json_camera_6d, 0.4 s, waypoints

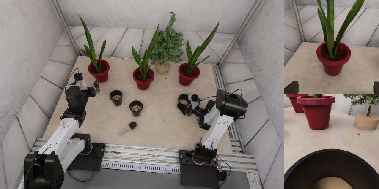R 261 48 961, -70 -48 53, 71 -59 40, 71. L -300 -73 828, -1 -73 68, 100 -2 -1, 95. Camera 881, 1 -55 -84
{"right": {"position": [0.261, 0.048, 0.961], "rotation": [-0.116, -0.649, -0.752, 0.706, -0.587, 0.397], "gripper": 0.071}, "left": {"position": [-0.300, -0.073, 0.828], "rotation": [-0.024, -0.682, -0.731, 1.000, -0.021, -0.013], "gripper": 0.095}}

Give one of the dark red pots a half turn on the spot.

{"right": {"position": [0.254, 0.060, 0.957], "rotation": [-0.105, -0.655, -0.749, 0.683, -0.595, 0.424], "gripper": 0.095}, "left": {"position": [-0.300, -0.073, 0.828], "rotation": [-0.024, -0.682, -0.731, 1.000, -0.021, -0.013], "gripper": 0.095}}
